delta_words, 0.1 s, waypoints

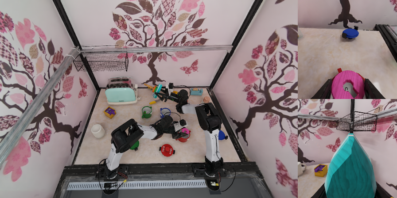R 62 645 625, -92 -19 35, 36 -3 93, 58. L 238 779 366, 94 35 6, 7 -1 -100, 49. Camera 879, -1 76 65, 100 1 0

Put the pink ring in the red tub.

R down 1 tipaway 0 close 41 L right 3 down 16 near 4 tipleft 1 close 43
